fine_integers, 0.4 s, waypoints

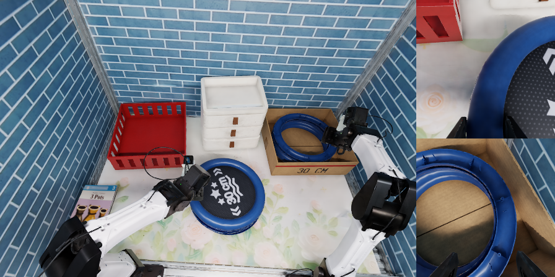R 517 -438 168, 56 -20 -80, -34 -94 0, 57. L 286 132 131, 59 -8 -80, 0 -100 9, 36. Camera -76 72 885, 62 1 -79, 5 -100 3
51656,-43812,16823,28407,-5053,9411,5736,28575,13187,13134,29001,387,9504,3607

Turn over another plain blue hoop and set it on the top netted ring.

51656,-43812,16823,28407,-5053,9411,5824,29139,12532,14026,28557,453,9686,0
